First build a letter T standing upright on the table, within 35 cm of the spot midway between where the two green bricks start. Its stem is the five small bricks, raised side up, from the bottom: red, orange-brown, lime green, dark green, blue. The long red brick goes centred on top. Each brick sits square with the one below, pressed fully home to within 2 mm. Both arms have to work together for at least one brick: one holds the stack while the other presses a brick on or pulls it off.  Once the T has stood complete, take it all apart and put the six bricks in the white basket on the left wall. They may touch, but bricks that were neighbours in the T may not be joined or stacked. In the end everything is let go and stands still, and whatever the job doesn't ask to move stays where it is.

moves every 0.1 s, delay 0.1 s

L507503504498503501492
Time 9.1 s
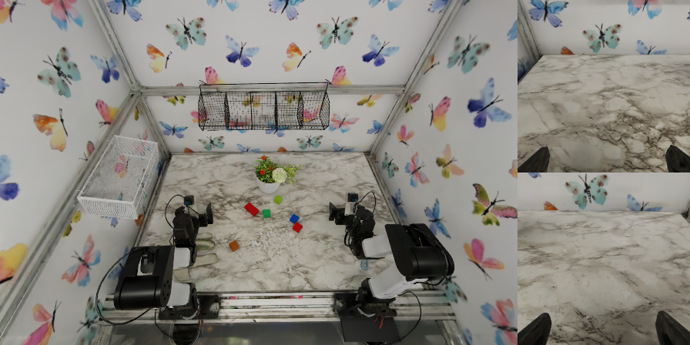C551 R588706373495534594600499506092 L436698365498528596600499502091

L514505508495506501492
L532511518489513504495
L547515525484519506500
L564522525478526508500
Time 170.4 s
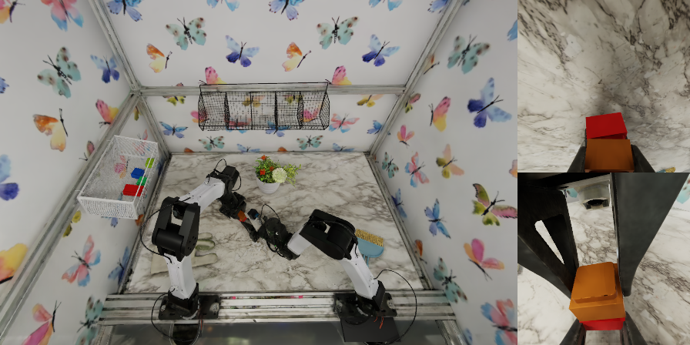C551 R482716359423526558560499580031 L480709360531595498559482579031

R502507503498501498490 L503478504505501496490
R502507503498501498490 L503478504505501496490
R502507502498501498490 L503480504505501496490
R501506501 L503487504504501497490
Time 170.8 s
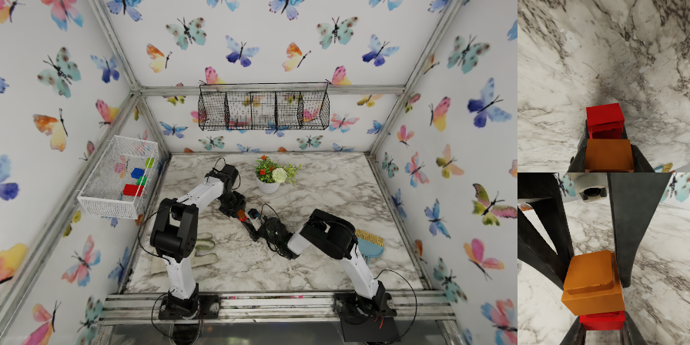C551 R482717359423527558560499580031 L481705360533594500559479578031

R499502499 L501499503
R498499499 L499506502
R497499499 L499507501
R497499499 L499507501
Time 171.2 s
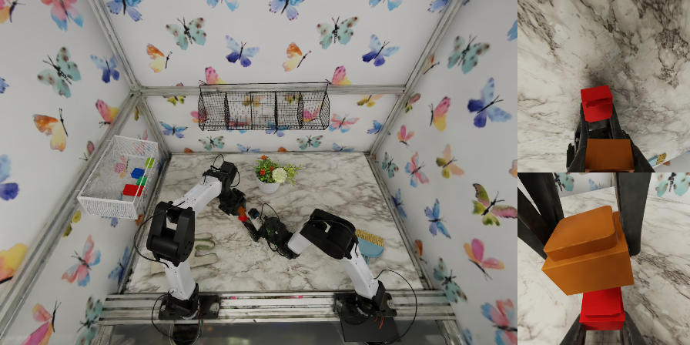C551 R483718360424529558561499579031 L481702360536593503559475577031

R498499499 L499507501
L499507501
L499507500
L499505500
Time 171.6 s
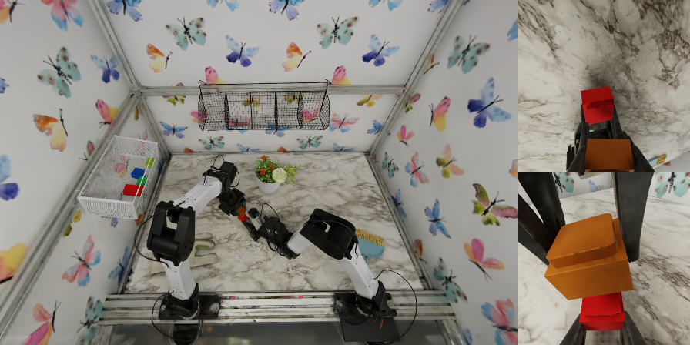C551 R482718360424529559561499579031 L481703361535594502559476577031

L499503499
L499502499
L499502499
hold
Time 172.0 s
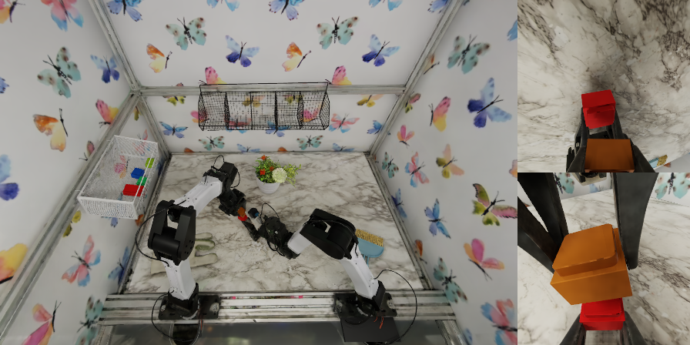C551 R482717360424528559561500579031 L481703361535594502559476577031

R500502500
R500502499
hold
hold
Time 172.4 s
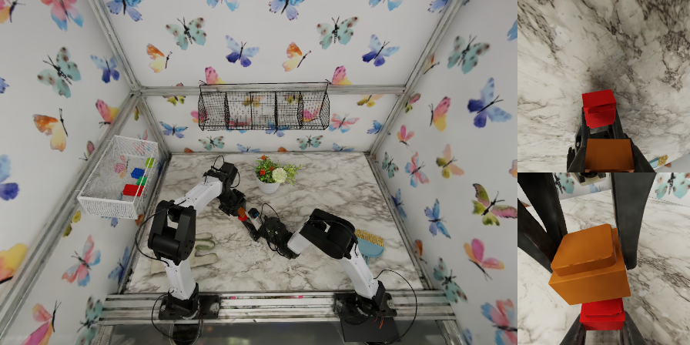C551 R482718360424528559561500579031 L481703361535594502559476577031

L496492503502501500490
L492484507505503500490
L480462520514507501490
L470441533522511502490
R501504500498500497490 L458421541531516504490
R500506500496500494490 L450411539536519506490
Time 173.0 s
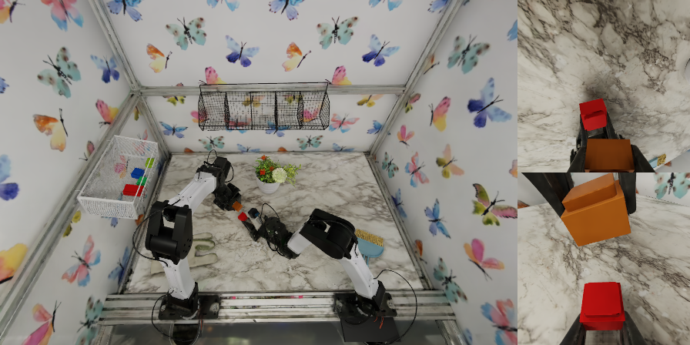C551 R482718360424528559561500579031 L474696367535593510563469571031

R500509500494500491490 L445408529537521511490
R500509500492500490490 L443409521536522515490
R500503501494500493524 L443410512535522520490
R500496500497500496524 L442410505534521523490
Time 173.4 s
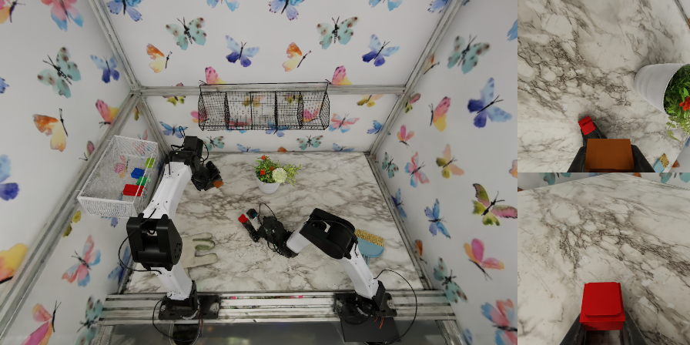C551 R482722360426536557561499579032 L456671378530588537575454547031

R500493500498500498521 L442409494533520527490
R500493499 L442407487532519531490
R504491497 L444409478530517534490
R507488494 L445410472528516537490
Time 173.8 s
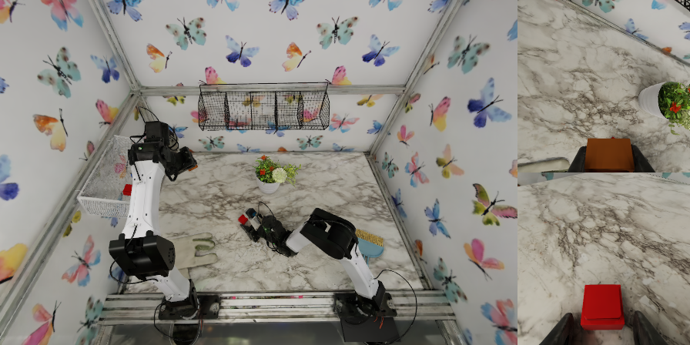C551 R482722360427538557561499579053 L435647378517579560591464522031

R516481487 L441426473522514538490
R525476480 L436438477517512539490
R532470474502500502500 L433462485508510538490
R534464473504500505500 L432479492502509536490
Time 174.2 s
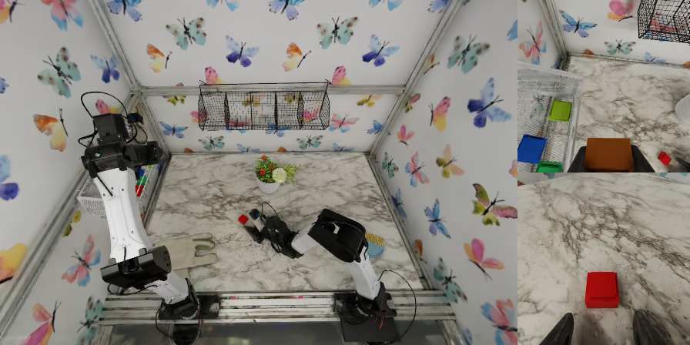C551 R489717355428540556561499579053 L410624370493566575600500509031

R535462472506500507500 L444506499492507528490
R533459472507500509500 L455524502486504521490
R524462478508500510500 L472534501481502514490
R516467483507500509500 L481536499480499509490
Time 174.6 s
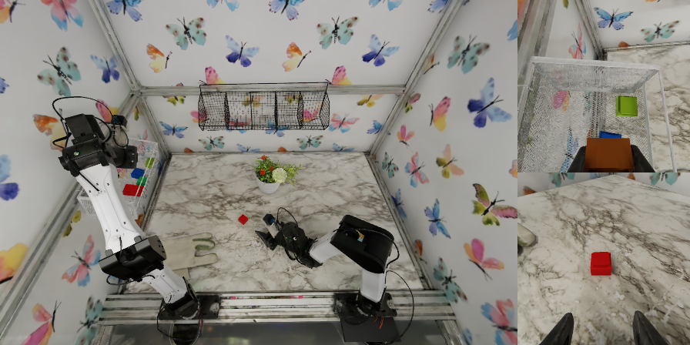C551 R500710347426536557561499579053 L394631370482572567598519505031

R507477491505500507500 L487532498481498506490
R504485495504500504500 L489529498483497505490
R501489498503500503500 L493518499488497504490
R501491498502500503500 L495515497490497503490
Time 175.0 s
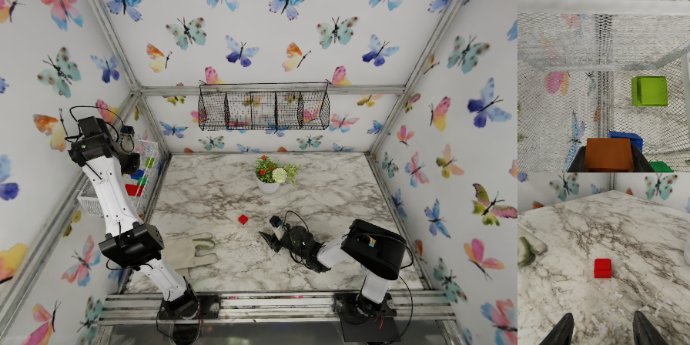C551 R503705344425531558561499579053 L389643370478583551597524503031

R501492498502500502500 L495512497493498502490
R501492498 L497511497494498501490
R501493498 L497512498494499500516
R500495498 L497512498494499500516
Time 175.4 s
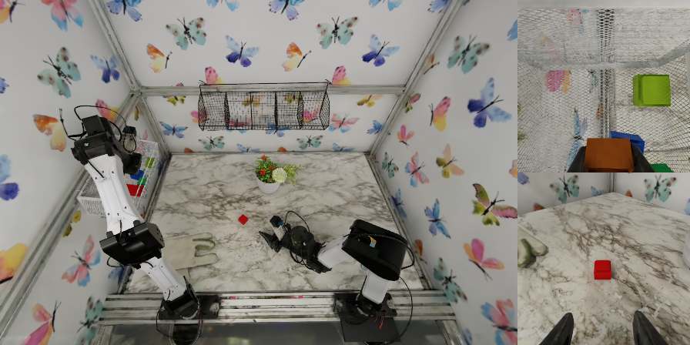C551 R503704344424530558561499579053 L389643370476584549596526502031

R500498499 L497511498494499500514
L498504500
L499502499
L499502499
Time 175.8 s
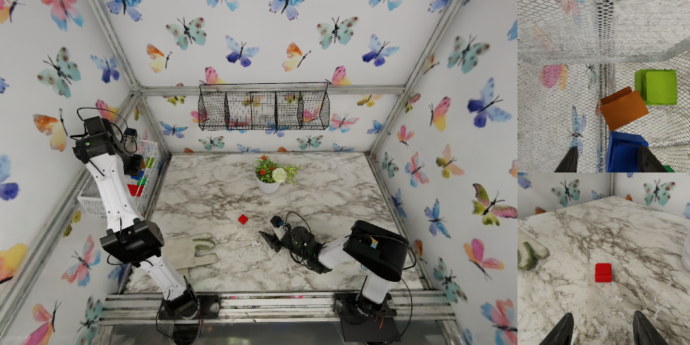C551 R503703344424528559561499579053 L389646370476586545597526502046

L499502499
L499502499
L499502499
L499502499
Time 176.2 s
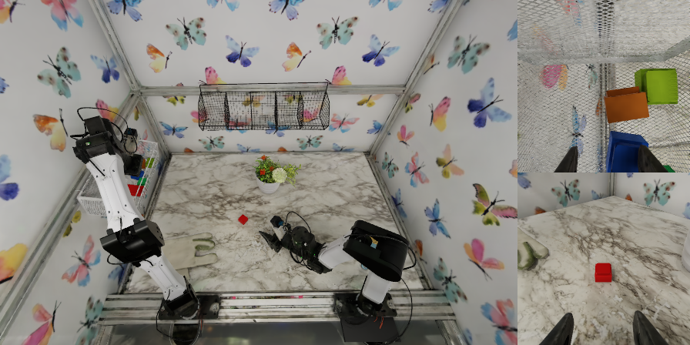C551 R503703344424528559561499579053 L389646370476586545597526502046

L499502499
L499502499
L499502499
L499502499
L499502499
L499502499
L499502499
L499502499
L499502499
L501496500502500500500
L503489499505501500500
L507472499513503500500
L512455499521505500500
L521436500530507499500
L531417502537509498500
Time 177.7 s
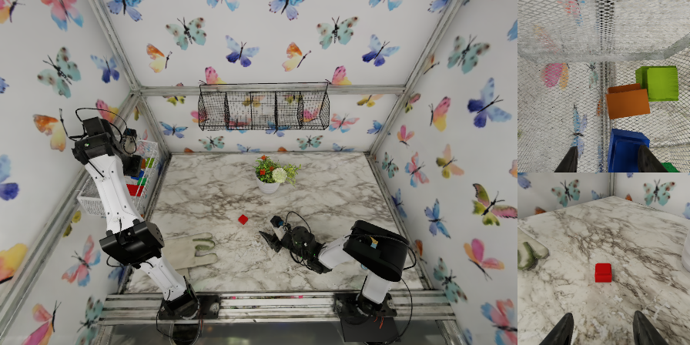C551 R503703344424528559561499579053 L388645368476585547597526502046

L553417506539509492500
L570426508536507484500
L585453511526504475515
L593474514518501469515
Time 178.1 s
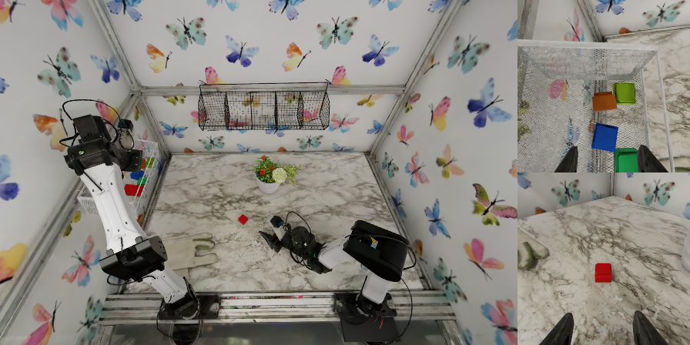C551 R503703344424528559561499579053 L400631368482574565598519504049

L586503519506496465508
L576520523499491463500
L567533524492486464500
L563547525485484464500
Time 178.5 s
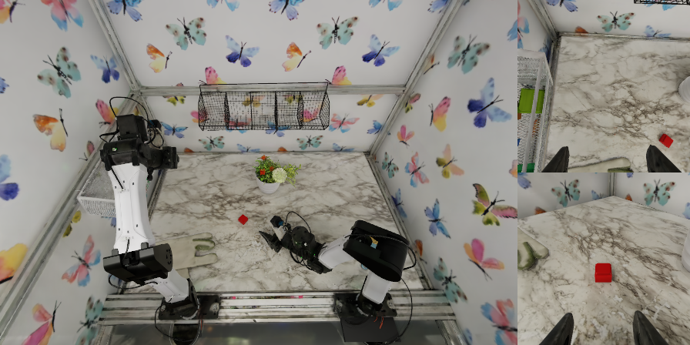C551 R503703344424528559561499579053 L425639372502579561599492508060

L564552521482482468500
L566552515480480471500
L568549505479478475500
L568548500478477478500
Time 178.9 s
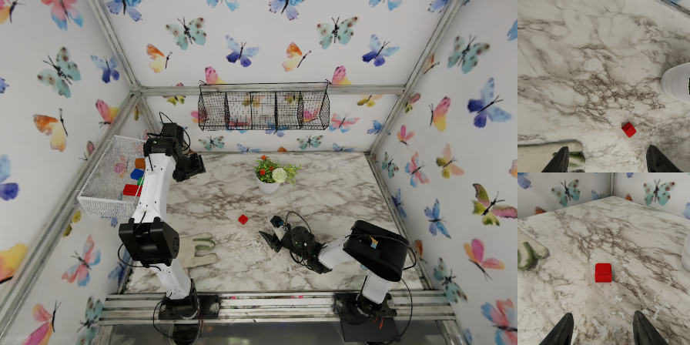C551 R503703344424528559561499579053 L443664377514592536592474530060

L567550490476475482500
L566552484475474485500
L565552476474473490500
L563551472474472494500
